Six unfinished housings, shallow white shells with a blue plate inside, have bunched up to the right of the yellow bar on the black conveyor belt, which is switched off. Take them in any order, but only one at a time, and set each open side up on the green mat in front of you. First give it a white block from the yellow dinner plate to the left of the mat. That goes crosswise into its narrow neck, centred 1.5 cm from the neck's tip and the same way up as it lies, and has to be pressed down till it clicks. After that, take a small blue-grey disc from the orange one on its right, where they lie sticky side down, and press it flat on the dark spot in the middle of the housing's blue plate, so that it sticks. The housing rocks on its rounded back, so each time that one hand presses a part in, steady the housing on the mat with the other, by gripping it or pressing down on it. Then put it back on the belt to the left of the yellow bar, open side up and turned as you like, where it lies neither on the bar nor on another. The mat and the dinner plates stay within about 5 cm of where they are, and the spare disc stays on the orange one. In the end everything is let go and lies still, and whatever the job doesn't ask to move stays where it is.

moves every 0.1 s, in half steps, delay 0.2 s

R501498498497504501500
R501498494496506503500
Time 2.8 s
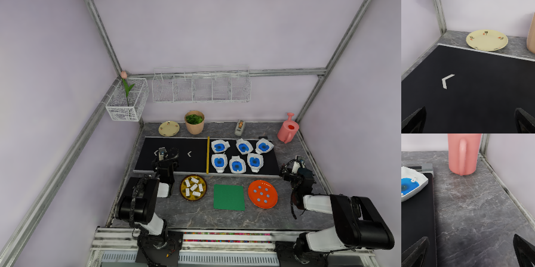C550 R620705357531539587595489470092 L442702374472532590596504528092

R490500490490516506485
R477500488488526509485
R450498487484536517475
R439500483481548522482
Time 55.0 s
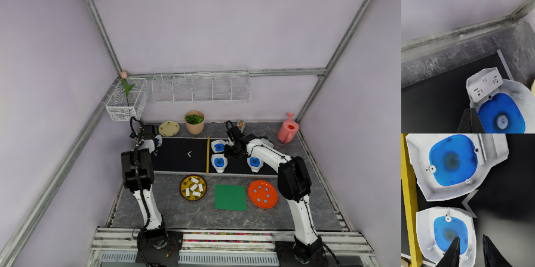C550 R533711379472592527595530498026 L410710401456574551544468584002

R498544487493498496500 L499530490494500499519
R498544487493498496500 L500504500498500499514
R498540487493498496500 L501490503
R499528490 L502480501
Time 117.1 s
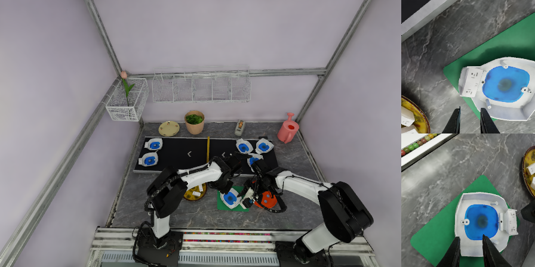C550 R545713318438577485439465571025 L520712330512599509584495446022

R560458544511614483500 L498468508564386448500
R556462544508626481500 L502474513559400454500
R554464543503632481500 L501480514553412461500
R546466536498636483500 L498490520541436470500
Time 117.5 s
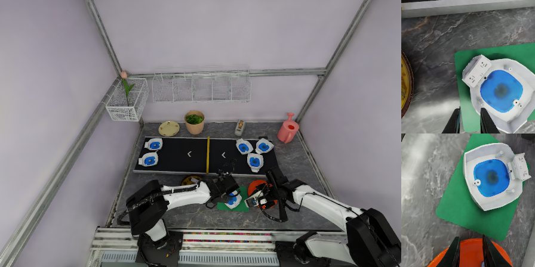C550 R558713317451586512473471592025 L518711324518590540598487485022

R549468531492640485500 L497504519529456479500
R546468525489642487500 L490510518519472490500
R539460525487644491500 L490508515515484494500
R532460522484644496500 L493498512512490495500
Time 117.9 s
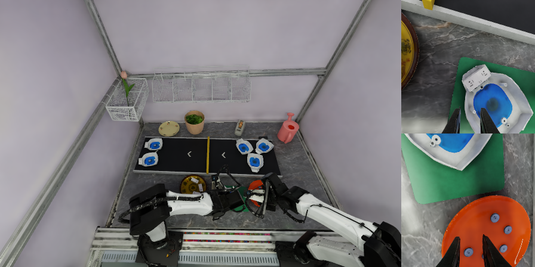C550 R567713318483594530527476593025 L519712324514579559597476510022

R529464513480646498500 L494496511509494496500
R524468506477648506500 L493498508508496498500
R521470502474650511500 L493498508507498499500
R520470502472654519500 L492500507506498501500
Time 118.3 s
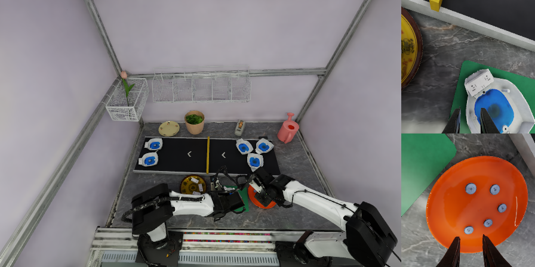C550 R573712321513597520579478557025 L519712324513578562596474513022

R512472499471656528500 L494498506
R503474499473656538500 L498496504
R496474503476656544500
R493476510483646548500
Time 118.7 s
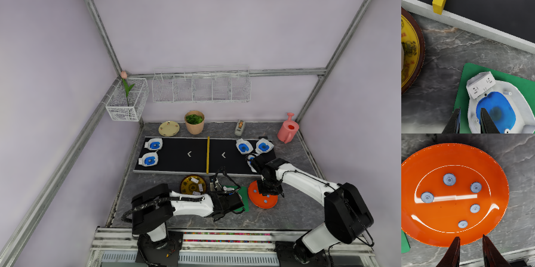C550 R579711323517598493598483489025 L518713325512576563595474514022

R488480518491638550500
R484496521500610546500
R483512518506586540500
R477512517509552530500
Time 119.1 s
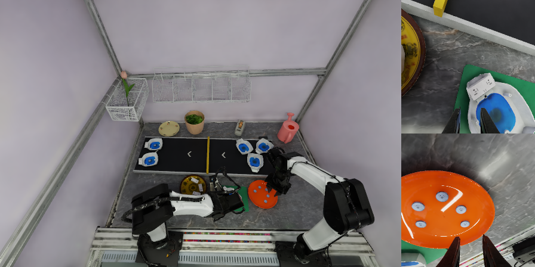C550 R585712323488597480561491421025 L518712325512576564595474514022

R472504526514530524500
R473490533517514518500
R476482532517508516500
R479478530515504515500
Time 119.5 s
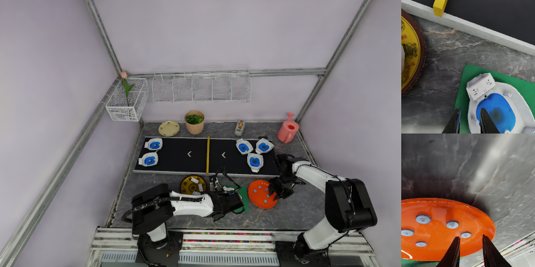C550 R585718320480596480544491411025 L518712325512576564595474514022

R481476526515504515500
R482476524513504514500
R482476524513502514500
R484478521512502511500
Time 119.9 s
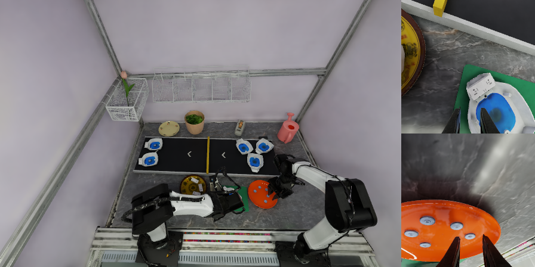C550 R584718322478596482543493410025 L518712325512576564595474514022

R490480519511502508500
R493484517509500505500
R498490512505500503500
R499496506
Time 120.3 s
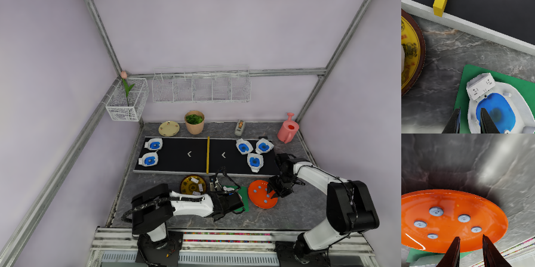C550 R583716323473595485542498409025 L518712325512576564595474514022

hold
hold
hold
R496516503503500499500 L503510499500496496500
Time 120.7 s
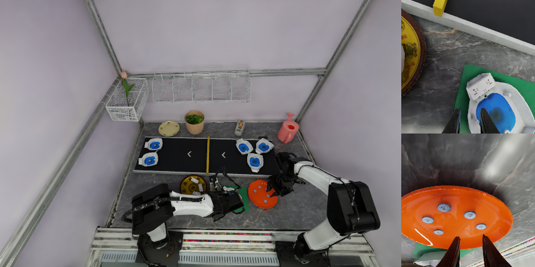C550 R582715324472595487541500409025 L518712325512576564595474514022

R493530508 L505520496500494491500
R493540501 L506530497500494491500
R497548489496500498500 L507536499500496496500
R498544483492500498500 L510534503
R500534484492500498500 L510532503
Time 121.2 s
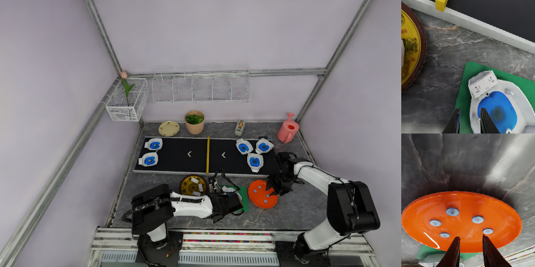C550 R582718326472596491541504409025 L518714324513576564594471515022

R499530486492500498500 L510528503
R500530484490498497500 L510528503
R502532480488498496500 L505526503
R501532478488498496500 L504524502
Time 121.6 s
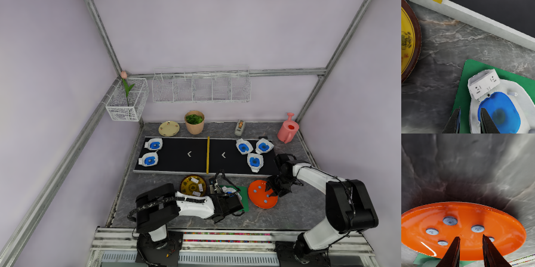C550 R582720326472596491541504409025 L519717325513576564594471516022

R501526478490498497500 L502520501
R501524478490500497500 L501518503
R500522479490500497500 L499518502
R499520481490498497500 L499516502
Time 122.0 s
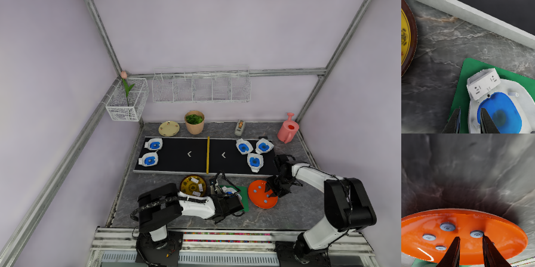C550 R582721326472596490541503409025 L519718325513575564594470516022

R500520479490498497500 L499516502
R500520479490498497500 L499516502
R501516482492500498500 L497514501
R501510489 L499506502
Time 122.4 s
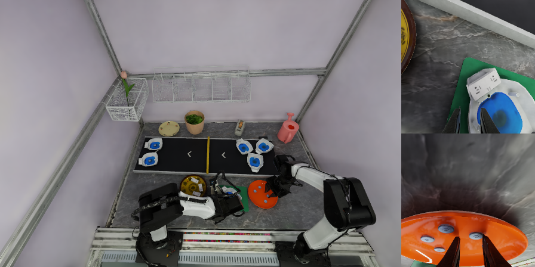C550 R582722325472595489541502409025 L519719325513575564594470516022

R500508491
R500508491
R500508491
R500508491
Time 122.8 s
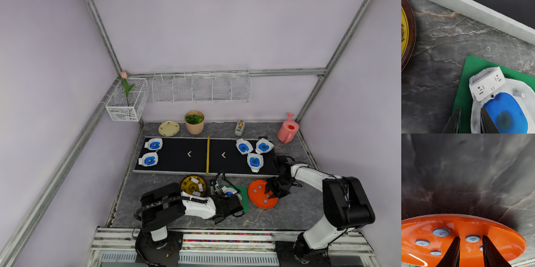C550 R582723325472595488541501409025 L519721325513576564594471516022

R500508491
R500508491
R500508491
R500508491
R500508491
R500508491496498498485 L500500500500500500478
R500508491496498498485 L500500500500500500478
R498508495498498499491 L500500500500500500493
R500508496
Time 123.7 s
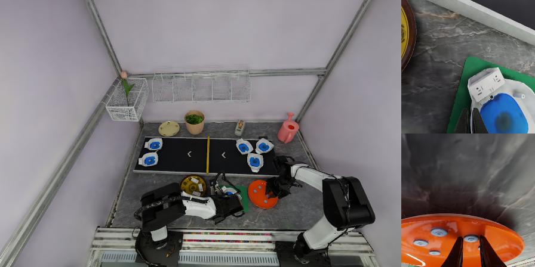C550 R582723324473595488541500409016 L519720325513575565594471516004

R500502496
R500498496
R500464496498500499507
R500430496 L500502500
R493414496
R488406509
R455430508506500501500
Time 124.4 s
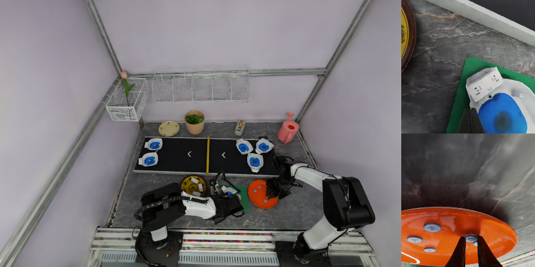C550 R582720323473595484542497409014 L519720325513575565594470516002

R428454499504498500500
R379470496504492500500
R349472502508490502500
R327474513512488504500
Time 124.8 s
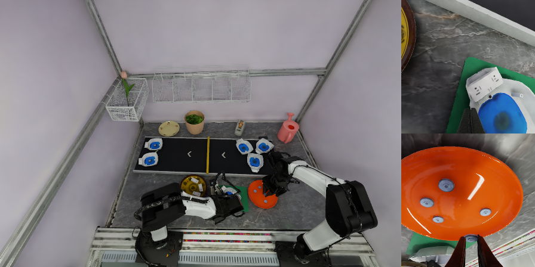C550 R573713322475595484546497411014 L519720325513575565594470516002

R320480517512488504500
R345488521511492506500
R371494524511496508500
R424500523508502507500
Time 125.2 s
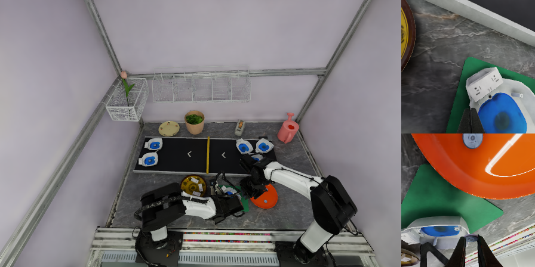C550 R542713319478596482560498420014 L519720325513575565594470516002

R458502523506504506500
R479494523506504506500
R484488521508502507500
R485482519508502507500
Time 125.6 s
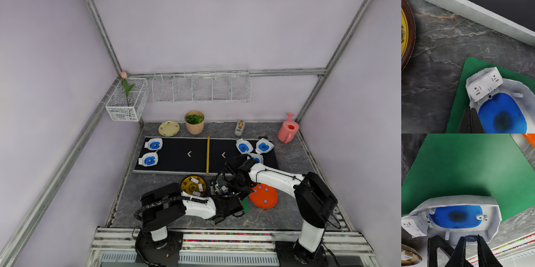C550 R535716319479596482560498420014 L519720325513575565594470516002

R488482518506502506500
R489482517507502504500
R489482517507500504500
R490484515507500504500
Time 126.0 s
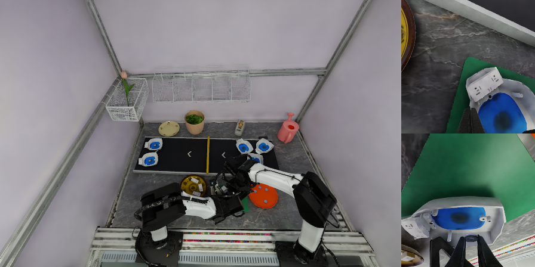C550 R534716320478596483560499420014 L519720325513575565594470516002

R493486512
R497490505
R498492504
R499494502
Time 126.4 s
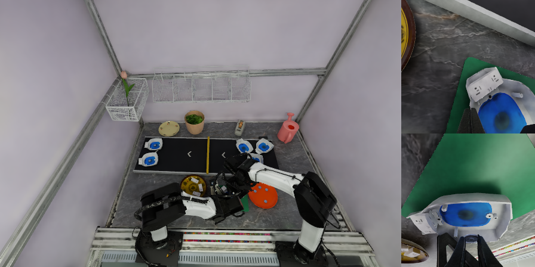C550 R533715321477596485559502420014 L519720325513575565594470516002

R499494502
R499494502
R499494502
R499494502
R500496500
R500496500
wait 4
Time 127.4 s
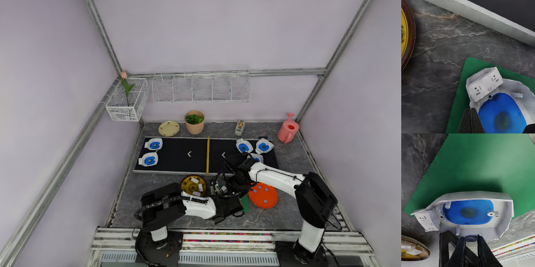C550 R533714322476596486559503420014 L519720325513575565594470516002

R495516504498500499500
R490530510496500500500
R491540509495500497500
R495552504493500496500
R501546498491500495500
R503536495493500496500
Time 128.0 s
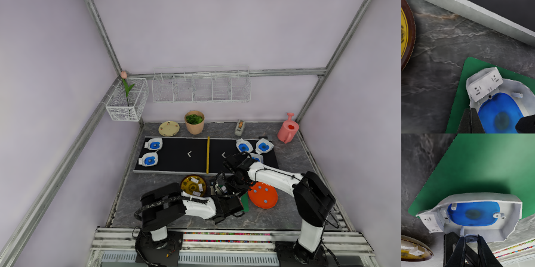C550 R531715323476596486559503420014 L519720325513575565594470516002

R506530494493500496500
R507532492493500496500
R507534490491500495500
R510536490491500495500
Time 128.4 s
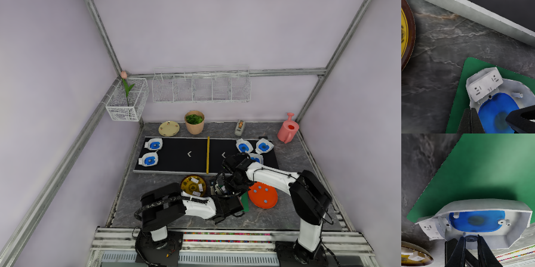C550 R531717324476596486559503420014 L519720325513575565594470516002

R511538488490500493500
R512540486490500493500
R512540486490500493500
R512538486490500493500
